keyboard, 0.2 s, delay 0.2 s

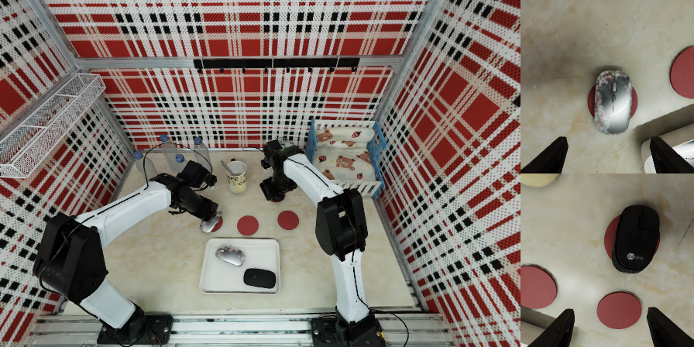R 57 695 472, -7 99 15, 90 0 44, 64. L -205 695 398, 12 96 25, 89 1 -45, 74. Camera 796, 0 77 64, 100 0 0

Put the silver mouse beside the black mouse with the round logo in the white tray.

R> d1 f1 w4
